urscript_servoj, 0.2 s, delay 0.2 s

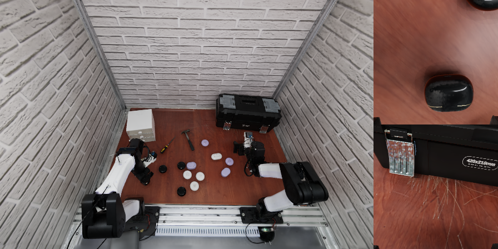R joints 5 87 22 42 2 -2, 385 -281 79, 91 4 -42, 7 -100 5, 88. L joints 3 68 44 -65 -1 41, 177 312 70, 2 1 -100, -62 -78 -2, 88. Camera -121 81 877, 63 -1 -78, 0 -100 2
servoj([0.0912, 1.5175, 0.3811, 0.7246, 0.0279, -0.0309]) # right
rq_move(0) # right
servoj([0.0482, 1.1810, 0.7667, -1.1281, -0.0137, 0.7077]) # left
rq_move(0) # left

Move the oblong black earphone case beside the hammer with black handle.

servoj([0.0400, 1.1656, 0.7581, -1.1657, -0.0071, 0.7097]) # left
